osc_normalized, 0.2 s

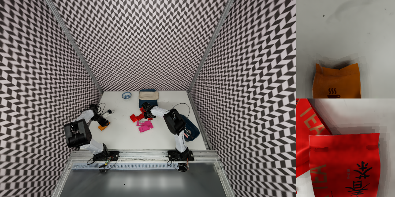R 357 -58 27, 30 4 -95, 12 -99 0, 65. L 281 376 58, 14 -15 -98, -68 -73 1, 78. Camera -112 -53 899, 63 1 -78, 0 -100 -1

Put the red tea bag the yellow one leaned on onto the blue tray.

[0.001, 0.000, -0.030, 0.000, 0.000, 0.000, -0.45, 0.000, 0.000, 0.000, 0.000, 0.000, 0.000, -0.70]
